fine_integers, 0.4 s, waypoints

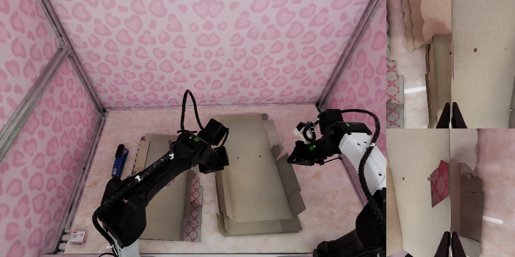R 320 -262 170, 22 44 -87, -1 -89 -45, 1. L 316 -9 162, 21 -40 -89, 2 -91 41, 1. Camera -100 65 897, 63 2 -78, -3 -100 -5
31991,-26155,17013,-26613,830,-2923,119,31609,-939,16173,27072,828,2868,143

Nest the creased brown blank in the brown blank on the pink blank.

32561,-19375,18242,-26753,1224,-3877,0,30935,6040,17407,26713,467,2378,0
